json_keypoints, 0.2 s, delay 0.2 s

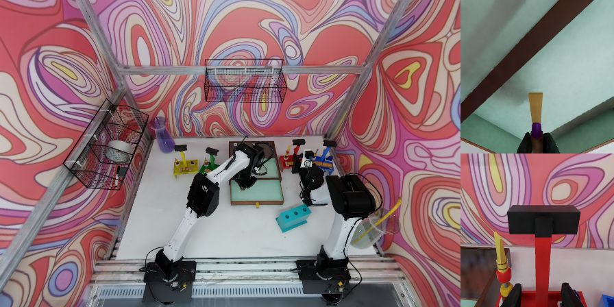R 483 -288 136, 100 5 0, 5 -100 0, 34. L 340 0 70, -6 6 -100, -69 -72 0, 9. Camera -122 58 885, 64 0 -77, -1 -100 -1
{"right": {"points": [362.7, -293.8, 135.3, 481.2, -260.8, 135.5, 483.9, -314.4, 135.6]}, "left": {"points": [347.4, -6.7, 189.1, 330.0, -10.2, 69.5, 349.8, 10.5, 69.5]}}

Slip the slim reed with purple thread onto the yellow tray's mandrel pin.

{"right": {"points": [362.6, -293.4, 135.3, 481.1, -260.5, 135.5, 483.8, -314.3, 135.5]}, "left": {"points": [329.1, 74.6, 239.4, 349.2, 55.0, 122.1, 363.8, 73.4, 123.9]}}
